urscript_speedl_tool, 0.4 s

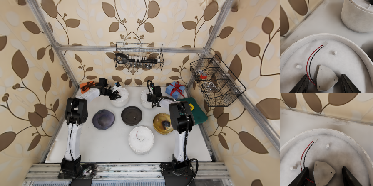R 115 777 659, -18 66 73, 97 0 24, 57. L -173 777 669, 64 67 38, 51 0 -86, 56. Camera 863, 2 75 66, 100 -2 0

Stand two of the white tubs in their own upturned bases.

speedl(in_tool([0.000, -0.001, 0.000, 0.01, -0.02, 0.01]), a=5) # right
rq_move(202) # right
speedl(in_tool([-0.001, 0.000, 0.000, -0.02, 0.01, -0.01]), a=5) # left
rq_move(201) # left
